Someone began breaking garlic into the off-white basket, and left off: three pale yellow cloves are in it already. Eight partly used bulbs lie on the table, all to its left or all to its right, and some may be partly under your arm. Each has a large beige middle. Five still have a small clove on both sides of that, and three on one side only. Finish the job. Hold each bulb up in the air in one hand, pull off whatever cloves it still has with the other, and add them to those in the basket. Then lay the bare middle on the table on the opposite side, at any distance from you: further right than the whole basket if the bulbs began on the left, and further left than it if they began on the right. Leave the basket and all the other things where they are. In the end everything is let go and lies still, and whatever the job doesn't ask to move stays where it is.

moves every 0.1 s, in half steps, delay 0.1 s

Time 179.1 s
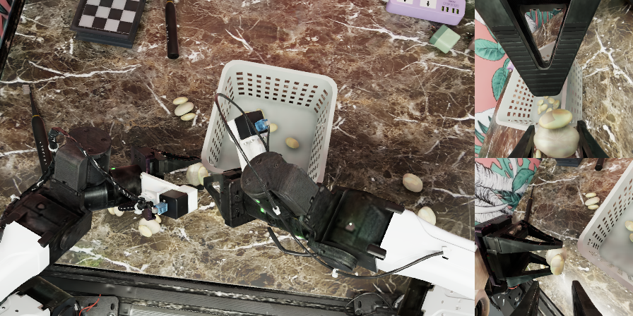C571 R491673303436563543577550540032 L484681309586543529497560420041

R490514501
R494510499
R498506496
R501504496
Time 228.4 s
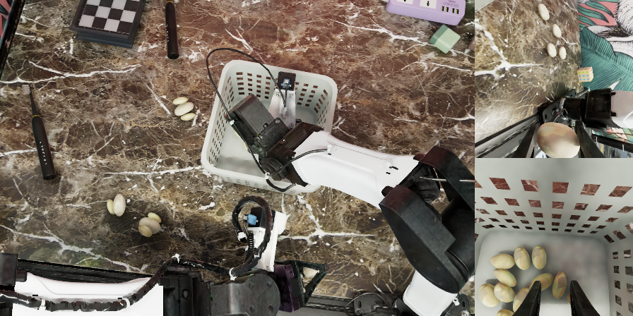C571 R520714342511580559599498485029 L532691272581550531557419484037

R501484496 L548510512526494517490
R501462492 L550516530529494521490
R499442492 L567518536531494524490
R494438497 L546518531525494519490
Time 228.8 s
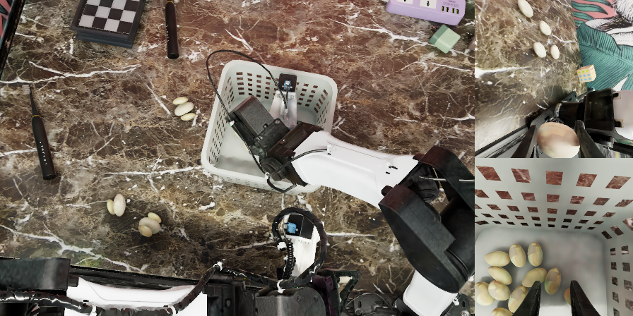C571 R522714340514582556599495484029 L546692271578552535562426473037

R488410499505494507500 L530522551525494521490
R489396495503490512500 L523524570527496525490
R489382491502484514500 L533526587530496527490
R487400494501486512500 L521522568525496523490
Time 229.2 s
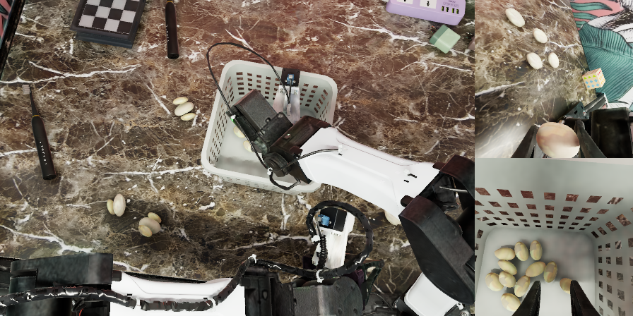C571 R521704339509582556599499486029 L554694279573554541568435466037

R490406487499482510500 L514524563525500523490
R495412478495478511500 L512526565525502525490
R497402472494474513500 L520526580528502527490
R493406479498478512500 L513524571521500524490
